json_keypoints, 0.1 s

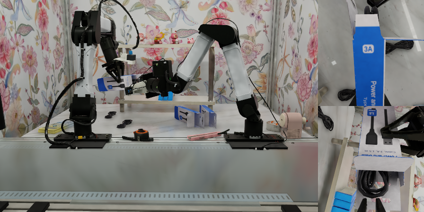R 262 114 179, 85 52 -5, -4 16 99, 10. L 312 218 191, -7 -33 -94, -93 36 -6, 21. Camera -1071 -17 333, 98 4 -19, 4 -100 -1
{"right": {"points": [159.7, 51.5, 185.3, 262.7, 111.3, 163.9, 261.5, 116.2, 193.8]}, "left": {"points": [320.1, 257.6, 303.7, 292.7, 225.4, 189.5, 330.9, 210.4, 192.0]}}

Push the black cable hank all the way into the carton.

{"right": {"points": [160.4, 51.1, 183.7, 263.4, 110.6, 161.7, 262.5, 115.5, 190.6]}, "left": {"points": [313.9, 232.4, 301.5, 282.7, 202.7, 187.7, 320.1, 189.4, 187.9]}}
